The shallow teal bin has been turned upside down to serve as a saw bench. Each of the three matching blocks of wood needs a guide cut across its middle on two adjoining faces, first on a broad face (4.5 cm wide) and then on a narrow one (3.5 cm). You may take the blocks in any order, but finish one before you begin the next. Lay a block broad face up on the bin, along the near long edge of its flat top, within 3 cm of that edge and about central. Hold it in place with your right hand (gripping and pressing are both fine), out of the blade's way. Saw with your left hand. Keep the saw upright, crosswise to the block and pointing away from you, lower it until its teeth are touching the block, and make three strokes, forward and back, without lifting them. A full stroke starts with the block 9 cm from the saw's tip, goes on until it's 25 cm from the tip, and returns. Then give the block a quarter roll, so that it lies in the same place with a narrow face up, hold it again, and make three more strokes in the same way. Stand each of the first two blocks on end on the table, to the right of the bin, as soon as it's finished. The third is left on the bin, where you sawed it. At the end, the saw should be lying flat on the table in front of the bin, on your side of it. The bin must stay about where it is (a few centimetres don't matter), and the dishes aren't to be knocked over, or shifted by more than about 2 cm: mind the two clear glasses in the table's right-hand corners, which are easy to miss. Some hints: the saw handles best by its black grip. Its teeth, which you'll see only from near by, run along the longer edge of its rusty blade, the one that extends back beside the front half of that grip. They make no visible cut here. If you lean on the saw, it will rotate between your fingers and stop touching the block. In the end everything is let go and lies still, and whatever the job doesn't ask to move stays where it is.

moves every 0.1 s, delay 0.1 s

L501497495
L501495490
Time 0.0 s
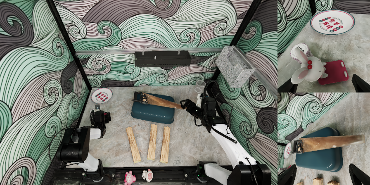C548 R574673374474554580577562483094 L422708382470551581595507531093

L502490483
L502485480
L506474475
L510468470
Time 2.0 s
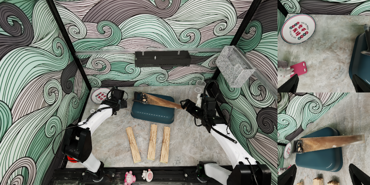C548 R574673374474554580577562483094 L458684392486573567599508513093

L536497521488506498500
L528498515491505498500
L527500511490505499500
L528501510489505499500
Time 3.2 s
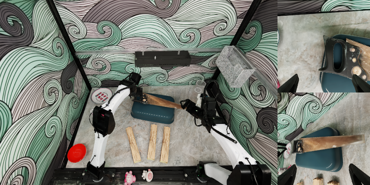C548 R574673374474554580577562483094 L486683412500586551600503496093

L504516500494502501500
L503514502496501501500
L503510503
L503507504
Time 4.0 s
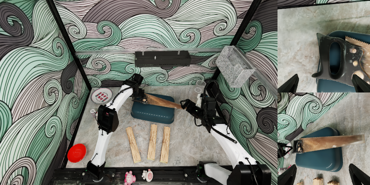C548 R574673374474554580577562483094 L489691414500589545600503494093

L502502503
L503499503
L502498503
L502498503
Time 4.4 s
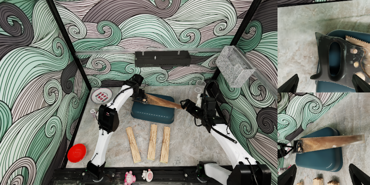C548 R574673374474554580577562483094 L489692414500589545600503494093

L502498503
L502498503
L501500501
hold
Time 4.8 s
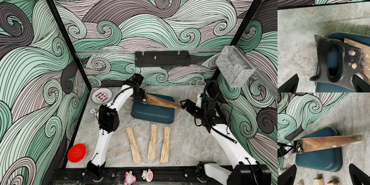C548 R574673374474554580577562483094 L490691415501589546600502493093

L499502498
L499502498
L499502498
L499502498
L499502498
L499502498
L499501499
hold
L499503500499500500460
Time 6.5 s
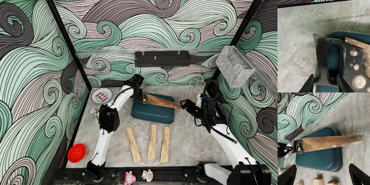C548 R574673374474554580577562483094 L490694415501589545600503493041

L496513511
L497510510
L498508510
L498509510
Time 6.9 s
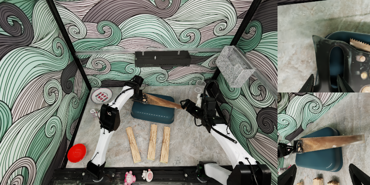C548 R574673374474554580577562483094 L490698417500590545600504493041

L497511510
L497511510
L497509509
L497506508
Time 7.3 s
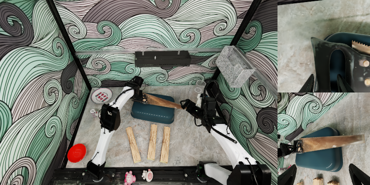C548 R574673374474554580577562483094 L489701418500590545600504493041

L498505506
L498504506
L498503505
L498503505
L498503505
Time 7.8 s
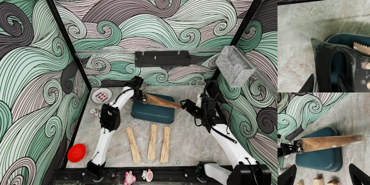C548 R574673374474554580577562483094 L489701419500589545600503493041

L498503504
L498502503
L499501501
hold
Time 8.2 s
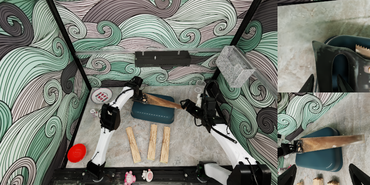C548 R574673374474554580577562483094 L489702420500589545600503493041

hold
hold
hold
L500499500500499500460
L500499500500499500460
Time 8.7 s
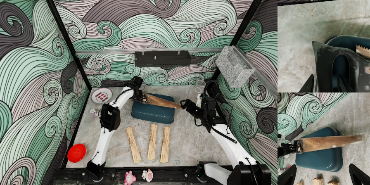C548 R574673374474554580577562483094 L489702420500589546600503494034

L501499500500500500473
L501499500500500500473
L501499500500500500473
L500486498500499500490
L500472497500498501490
L499464487501493501490
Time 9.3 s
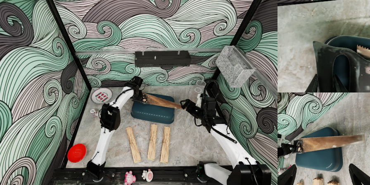C548 R574673374474554580577562483094 L489702420500589545600504494028

L498457478502487501490
L496459469504479500490
L496458461505474500490
L495460458507471499490
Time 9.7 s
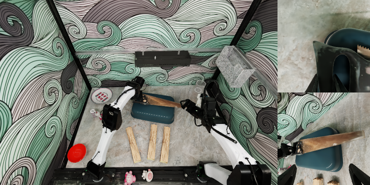C548 R574673374474554580577562483094 L488701414493592539600506504028

L494461460509469499490
L492464463510468500490
L490466466511466500490
L487468467512465500490
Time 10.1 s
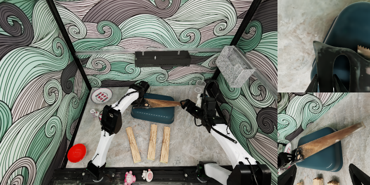C548 R574673374474554580577562483094 L490700399483593533596509526028

L485469466512465501490
L482468478512471502490
L479473483512474503490
L477478487512476503490
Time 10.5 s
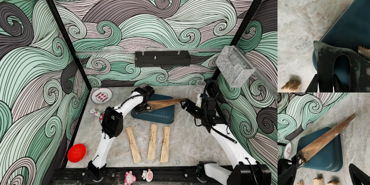C548 R574673374474554580577562483094 L492701388476593528588508547028

L477479489511480503490
L479481493510485504490
L481485497509490504490
L482488499508492504490
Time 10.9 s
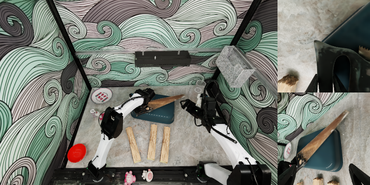C548 R574673374474554580577562483094 L491702386473592528580506559028

L483487499507494503490
L483489500505494503490
L483492500505494503490
L483494500504495504490
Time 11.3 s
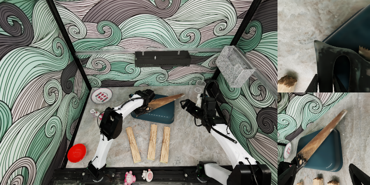C548 R574673374474554580577562483094 L491702385473591531580503560028

L483497499504495504490
L483498500504495504490
L482498499503495504490
L483497499502495504490
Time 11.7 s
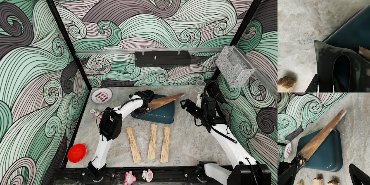C548 R574673374474554580577562483094 L491703385473591533580502561028

L483497499502495504490
L483497499501495505490
L482497499501495505490
L483496500501495504490
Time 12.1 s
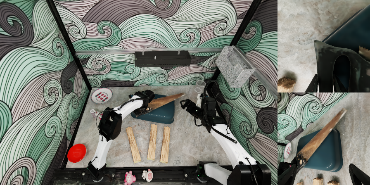C548 R574673374474554580577562483094 L491703385474591533579501561028

L484496500501495504490
L485496500501496504490
L487496500501497504490
L490496499500499504490
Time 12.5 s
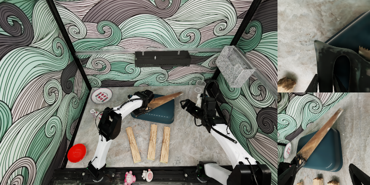C548 R574673374474554580577562483094 L488703386471590533577501564028

L494496499500500503490
L496497498
L498497498
L500498499
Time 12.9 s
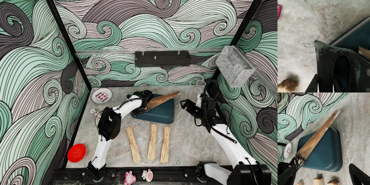C548 R574673374474554580577562483094 L487703386469589533576502565028

L500497499
L500498499
L500498499
L500498499
L501498499
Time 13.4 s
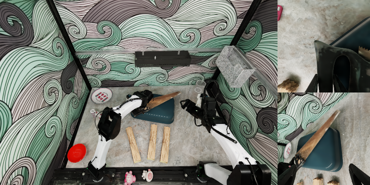C548 R574673374474554580577562483094 L486703386468589533576503565028

L502499499
L503499499
L503499499
L503499499
L503499499499501499514
L503499499499501499512
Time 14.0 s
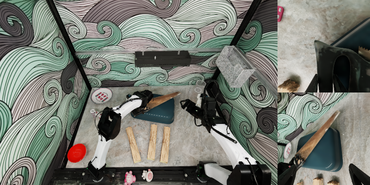C548 R574673374474554580577562483094 L486702386468589533576503565028

L503499499500501499510
L508500501501501497500
L508500501501501496500
L508500501501501496500
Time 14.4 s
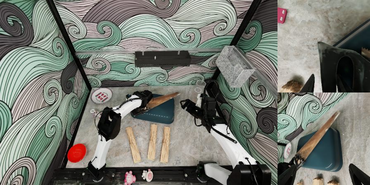C548 R574673374474554580577562483094 L485702385466588532576506565039

L509491500501500497500
L511482498500500497500
L513473494497501495500
L514469491494501493500
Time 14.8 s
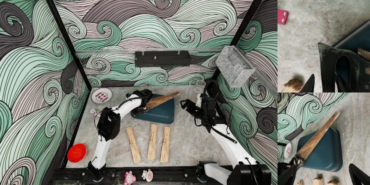C548 R574673374474554580577562483094 L485698386467588533576504565039

L515473484488502489500
L516478480483502487500
L513492482479523496500
L509507486476544507500
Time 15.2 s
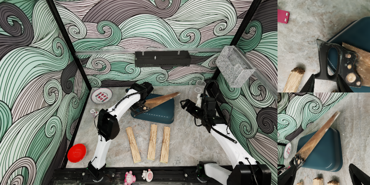C548 R574673374474554580577562483094 L489684384477592531578499562039

L505522489475561516500
L505522494476570518500
L507520498477574518500
L507519500478576518500
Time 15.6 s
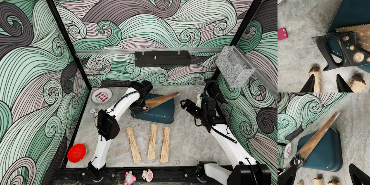C548 R574673374474554580577562483094 L489683381479595525598518513039

L507519501478577519500
L507518502479577518500
L507518503479578518500
L508518503479578518500
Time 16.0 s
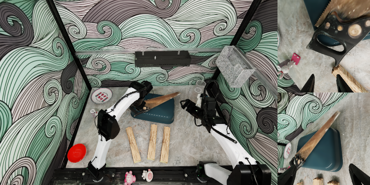C548 R574673374474554580577562483094 L488683380478595523575532441039

L508518503479578518500
L508518503479578518500
L508517503479578518500
L508517504479577518500
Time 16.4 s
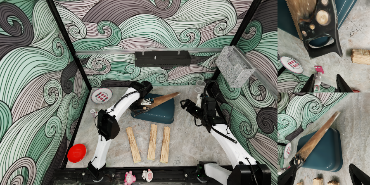C548 R574673374474554580577562483094 L488683380478595523508525404039

L508517504479577517500
L509517505480578517500
L508521505485557512500
L507524506489535506500
